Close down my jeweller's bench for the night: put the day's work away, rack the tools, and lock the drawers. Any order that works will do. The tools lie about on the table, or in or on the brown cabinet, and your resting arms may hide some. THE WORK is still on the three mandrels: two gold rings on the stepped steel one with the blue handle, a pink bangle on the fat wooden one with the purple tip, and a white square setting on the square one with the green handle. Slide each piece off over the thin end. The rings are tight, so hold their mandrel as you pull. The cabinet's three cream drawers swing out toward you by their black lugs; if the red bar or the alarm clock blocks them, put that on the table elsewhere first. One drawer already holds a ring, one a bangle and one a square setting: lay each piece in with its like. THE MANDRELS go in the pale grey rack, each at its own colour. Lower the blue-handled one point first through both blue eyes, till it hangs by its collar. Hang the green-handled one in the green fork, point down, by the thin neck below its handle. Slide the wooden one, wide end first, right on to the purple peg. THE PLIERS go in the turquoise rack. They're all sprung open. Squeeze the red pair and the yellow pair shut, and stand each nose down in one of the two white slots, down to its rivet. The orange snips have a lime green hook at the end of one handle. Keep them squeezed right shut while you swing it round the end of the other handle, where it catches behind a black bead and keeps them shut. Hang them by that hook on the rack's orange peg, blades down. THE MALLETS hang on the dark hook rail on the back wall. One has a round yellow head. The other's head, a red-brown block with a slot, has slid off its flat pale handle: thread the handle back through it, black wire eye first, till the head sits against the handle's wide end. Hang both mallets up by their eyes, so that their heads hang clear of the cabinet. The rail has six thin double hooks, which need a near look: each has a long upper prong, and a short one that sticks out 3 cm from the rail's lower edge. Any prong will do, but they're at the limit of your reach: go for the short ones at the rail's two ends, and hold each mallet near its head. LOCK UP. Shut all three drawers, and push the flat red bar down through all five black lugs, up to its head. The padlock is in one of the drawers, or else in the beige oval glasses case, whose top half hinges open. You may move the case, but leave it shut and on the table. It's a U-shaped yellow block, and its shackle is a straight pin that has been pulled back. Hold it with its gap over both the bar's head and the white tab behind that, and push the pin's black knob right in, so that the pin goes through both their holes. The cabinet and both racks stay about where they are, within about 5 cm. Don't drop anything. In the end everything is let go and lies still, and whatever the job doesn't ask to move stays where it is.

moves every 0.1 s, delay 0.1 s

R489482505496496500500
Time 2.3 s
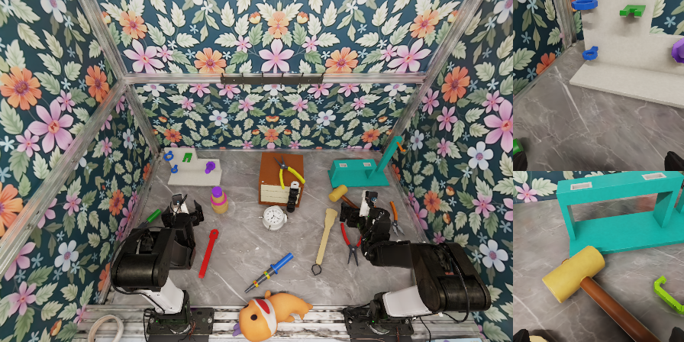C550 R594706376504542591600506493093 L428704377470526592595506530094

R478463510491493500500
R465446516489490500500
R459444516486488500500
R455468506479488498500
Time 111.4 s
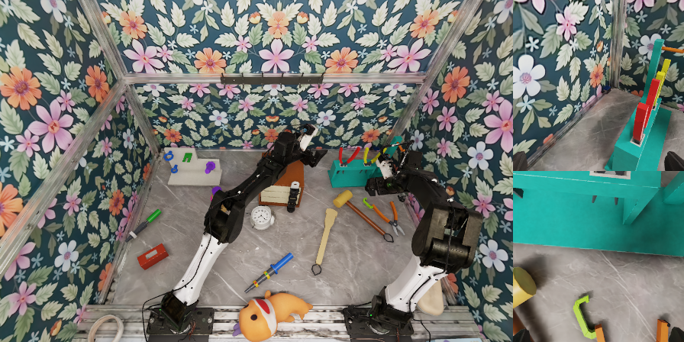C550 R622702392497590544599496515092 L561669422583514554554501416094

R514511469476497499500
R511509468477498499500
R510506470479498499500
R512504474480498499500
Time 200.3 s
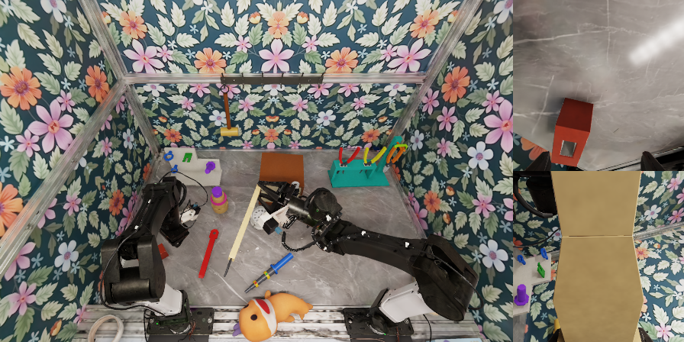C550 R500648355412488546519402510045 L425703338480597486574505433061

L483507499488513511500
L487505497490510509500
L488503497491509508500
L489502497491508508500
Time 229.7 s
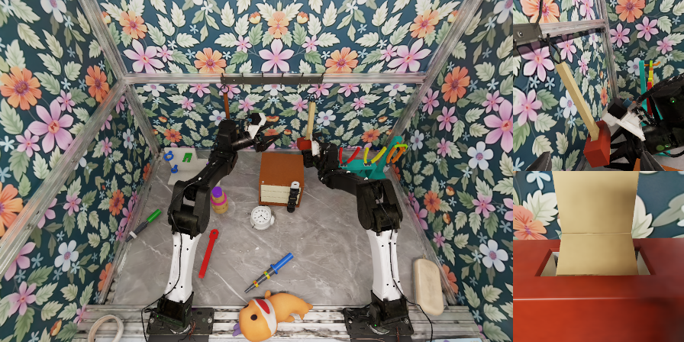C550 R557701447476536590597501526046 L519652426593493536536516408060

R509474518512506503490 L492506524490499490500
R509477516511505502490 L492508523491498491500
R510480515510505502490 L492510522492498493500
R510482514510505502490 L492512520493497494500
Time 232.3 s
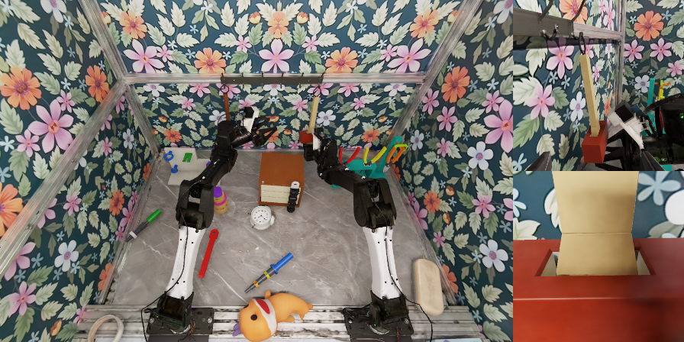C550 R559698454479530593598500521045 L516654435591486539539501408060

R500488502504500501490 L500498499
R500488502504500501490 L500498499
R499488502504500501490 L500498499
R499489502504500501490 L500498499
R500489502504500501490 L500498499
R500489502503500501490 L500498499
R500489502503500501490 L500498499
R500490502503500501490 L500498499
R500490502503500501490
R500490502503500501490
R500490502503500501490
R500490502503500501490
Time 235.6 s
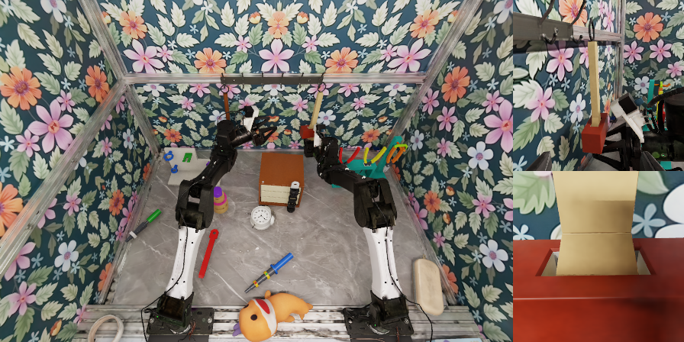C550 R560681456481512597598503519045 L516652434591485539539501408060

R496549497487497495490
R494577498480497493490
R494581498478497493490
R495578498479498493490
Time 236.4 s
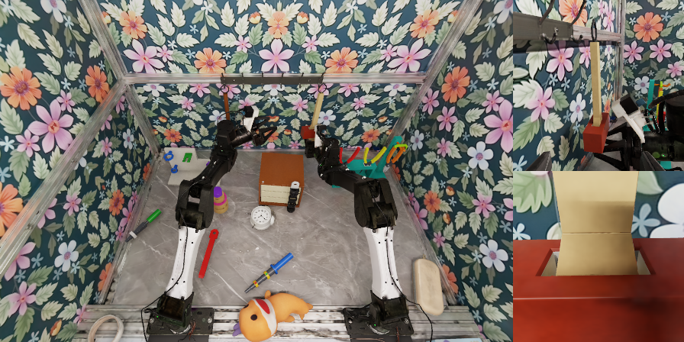C550 R560694455481523595598501520045 L516653434591485539539501408060

R499496500
R500492500
R499492501
R500491501
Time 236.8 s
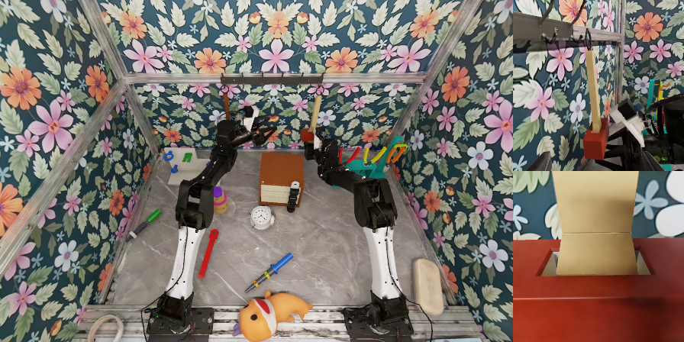C550 R560696454480525595598501520045 L516653434591485539539501408060

R500491501
R500491501
R500491501
R500491501
R500491501
R500492501
R500492501
R499493501 L500502500
R498494501
R498494501
R498495501
R498495501
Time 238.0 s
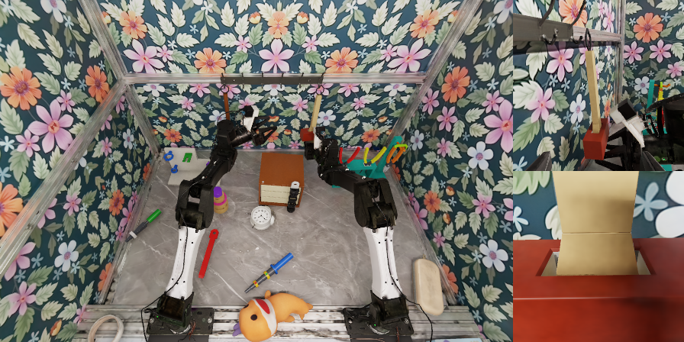C550 R560695455480525595598501520045 L516652434591485539539501408060

R498496500
R499497500
R499497500
R498497500
R498497500
R498497500
R498497500
R499497500
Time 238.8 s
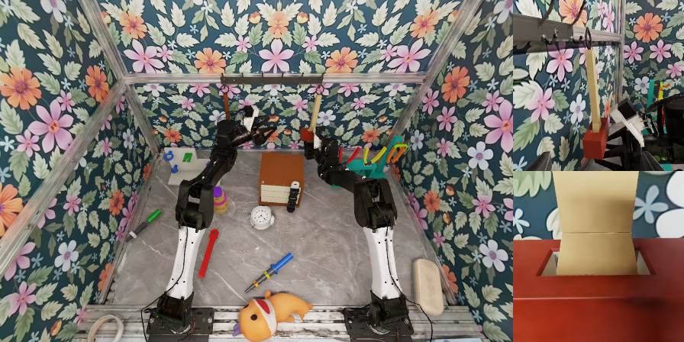C550 R559695455480524595598501520046 L516652434591485539539501408060

R499497500
R500498500
R500498500
hold
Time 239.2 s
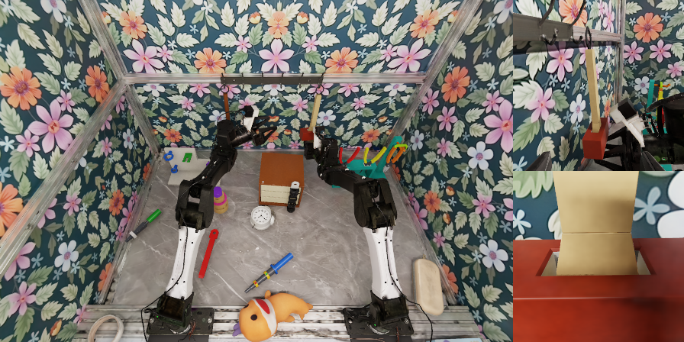C550 R559694455480524595598501521046 L516652434591485539539501408060

hold
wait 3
R501500502
R502501505
R502501507
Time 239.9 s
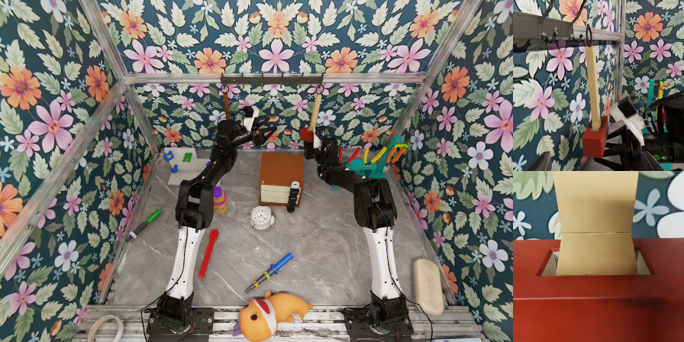C550 R559693455480523595598501521046 L516653434591485539539501408060

R502505508
R503515508497501499490
R503524507494501499490
R504533507493501498490
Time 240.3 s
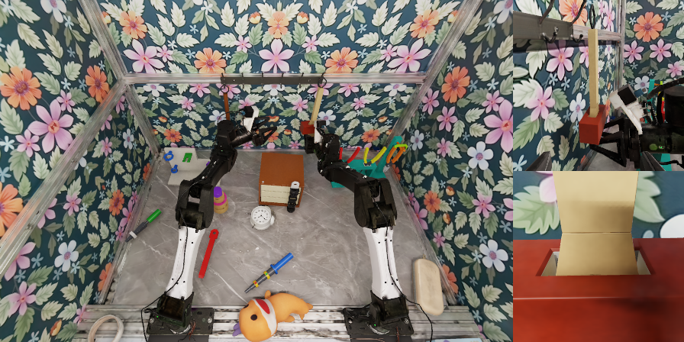C550 R559685457480516597598501521046 L516653434591485539539501408060

R503541507491500498490
R504549508490500498490
R504553508489500498490
R505554508489501498490
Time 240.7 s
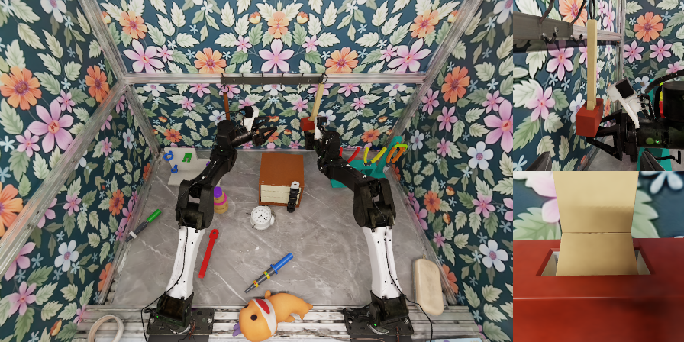C550 R558684460480515597598501521046 L516653434591485539539501408060

R504551508489501498490
R505547506490500498490
R505544504491501498490
R505543502491501498490
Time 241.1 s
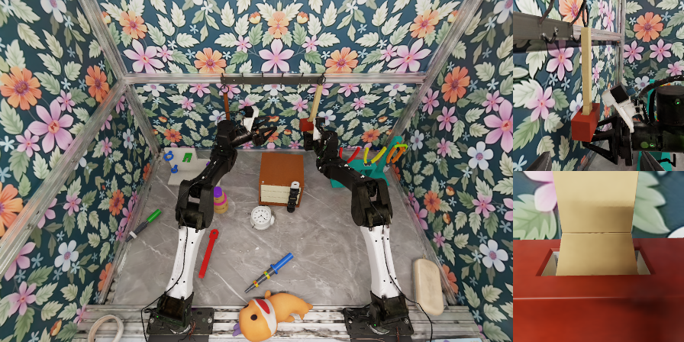C550 R558686461480516597598501521046 L516653434591485539539501408060

R505543502491500498490
R506543502491500498490
R506543502491501498490
R503541501491500498490
R504537499491500498490
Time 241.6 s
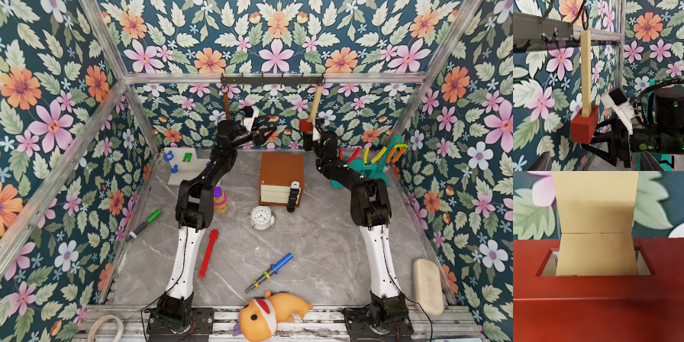C550 R558689462480517596598501521046 L516653434591485539539501408060

R504529499492500498490
R503513499496500499490
R502499499
R499496499
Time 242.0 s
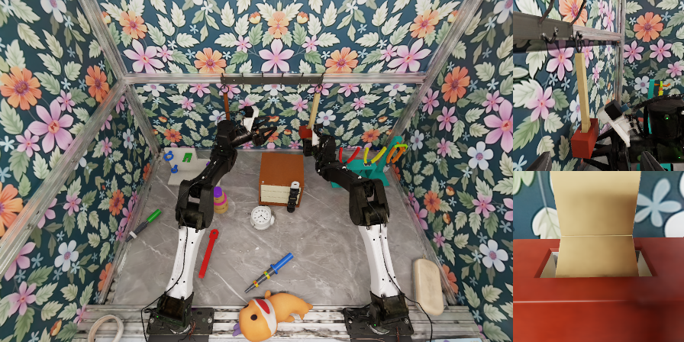C550 R559697461480525595598501520046 L516653434591485539539501408060

R498495499
R498496499
R498496499
R498496499
R499496499
R499496499
R499496499
R499496499
R499497499501500500524
R500497500501500500524
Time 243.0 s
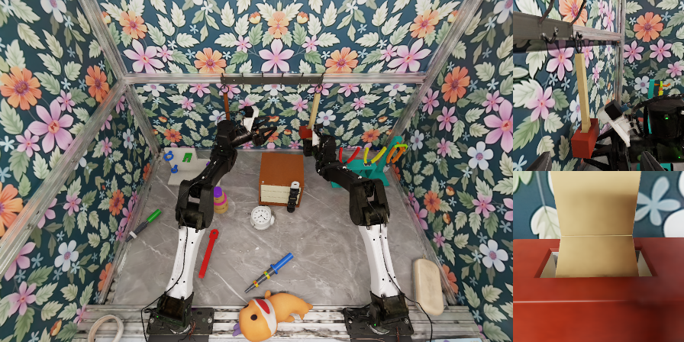C550 R560698461480525595598501520046 L516653434591485539539501408060

R500496500501500500521
R501493501
R501493501
R501494501
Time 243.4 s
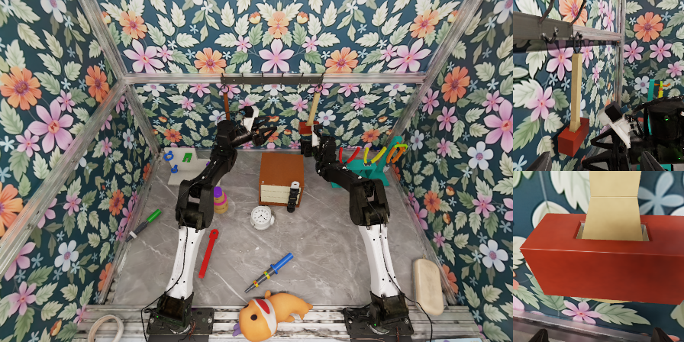C550 R559698461480525595598500521068 L516653434591485539539501408060

R501494501
R501495501
R501495501
R501494493
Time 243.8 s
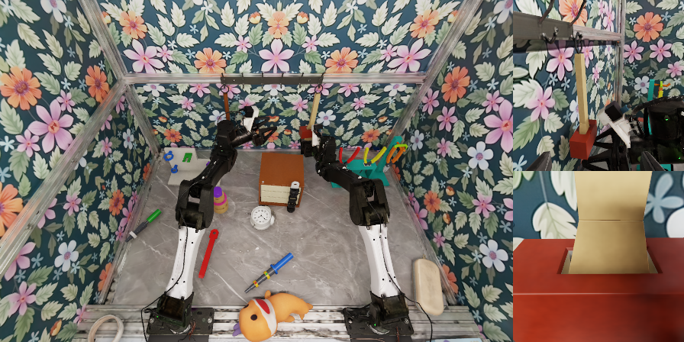C550 R559698461480525595598500521068 L516653434591485539539501408060

R501492484
R502491478
R503489477
R503489478
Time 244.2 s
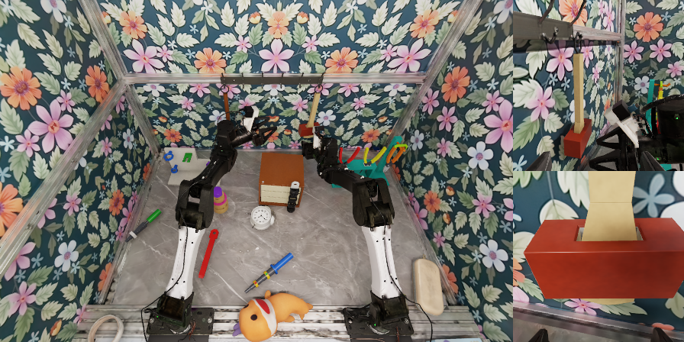C550 R560696455480525595598500521068 L516653434591485539539501408060

R503494477
R500487467
R496478458
R493466451
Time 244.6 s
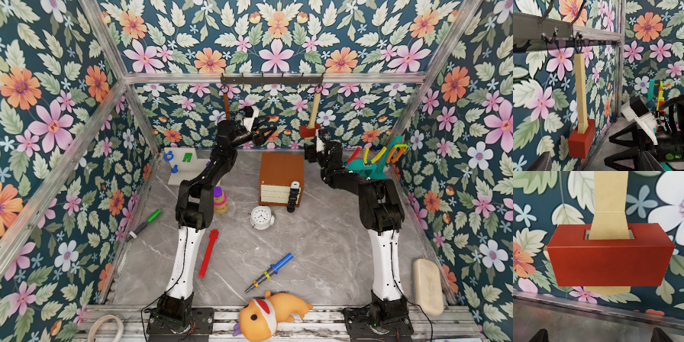C550 R562693445480526594598500521068 L516653434591485539539501408060

R489456450
R490463453500500501500
R494478456495501500500
R498494459490501499500
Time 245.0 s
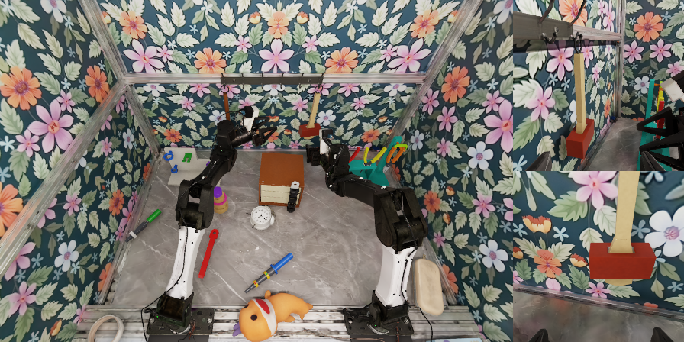C550 R558674429478520596598499522068 L516653434591485539539501408060

R500508458484501498500
R501515456480501497500
R500517454478501497500
R500521466481501497500
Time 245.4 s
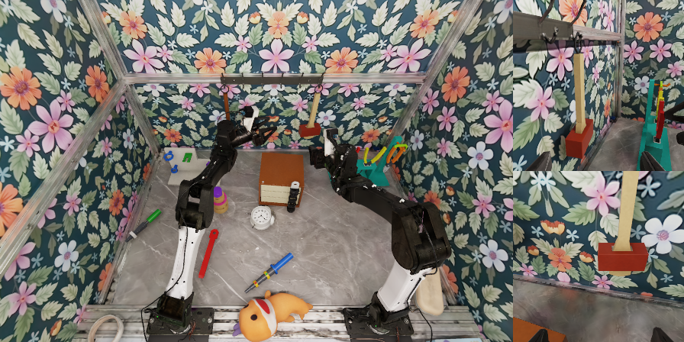C550 R559667416479528594598500522068 L516653434591485539539501408060

R499521466481500495500
R499522463480499493500
R499522461479498493500
R496511459482493489507
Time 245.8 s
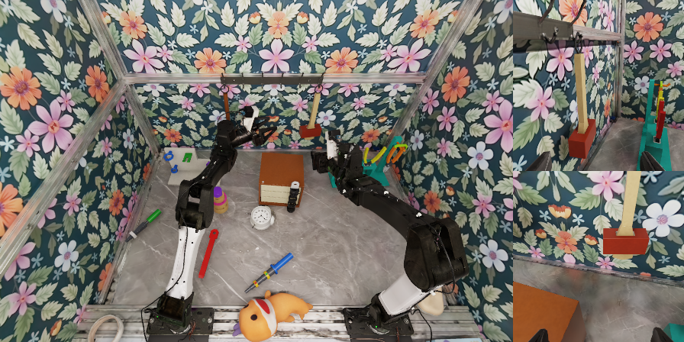C550 R558664406479538590597499524068 L516653434591485539539501408060

R493506461483488485507
R488504463484483482510
R483500465486480480507
R480502465487478480509
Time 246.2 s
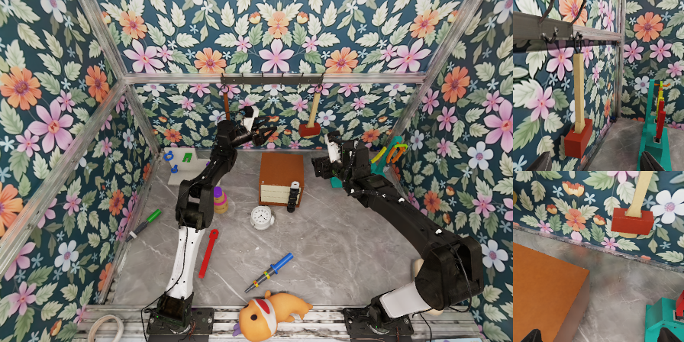C550 R557659396475549583593490534080 L516653434591485539539501408060

R480507466486477479506
R479512467486477479509
R479514467486477479506
R477519468486477479500
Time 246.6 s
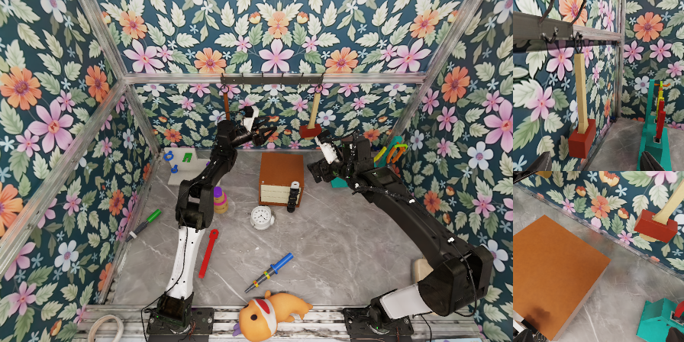C550 R551655388468559575582477553091 L516653434591485539539501408060

R477523470486477478500
R476529473486477478500
R476535475485477477500
R475540476484478477500
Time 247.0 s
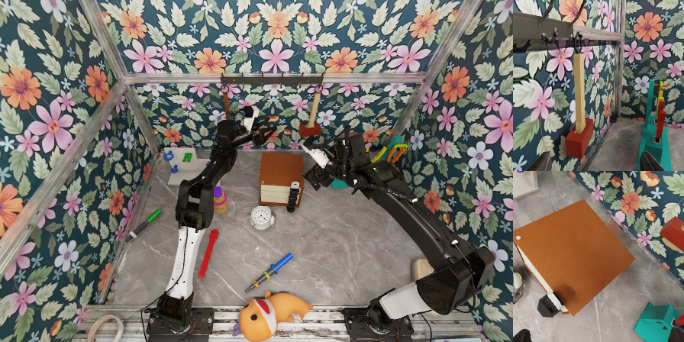C550 R543655380465568564564467570091 L516653434591485539539501408060

R475540477485478477500
R474542478486478477500
R476544480487478477500
R475547481487479477500
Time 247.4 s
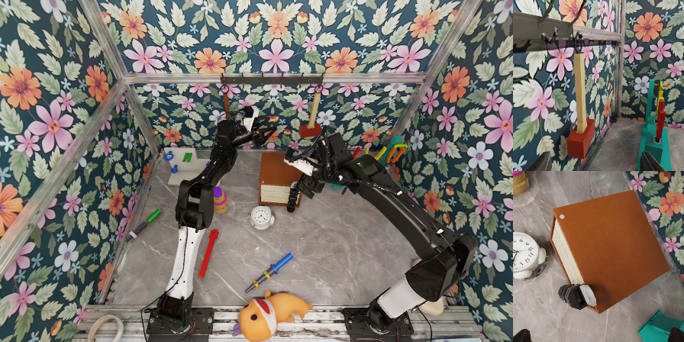C550 R534661375466579551540463584091 L516653434591485539539501408060

R475549482487479477500
R475551484488479477500
R475552485488480477500
R484543488490485481500
